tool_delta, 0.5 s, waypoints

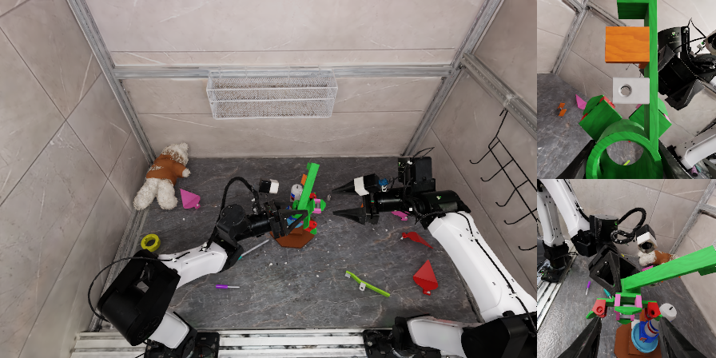R 174 551 385, -96 24 12, 6 -23 97, 53. L 84 613 400, 95 -12 27, 16 -55 -82, 50. Camera 897, 0 77 64, 100 0 0

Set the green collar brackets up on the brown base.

R500500500500500500499 L517510502497506506476
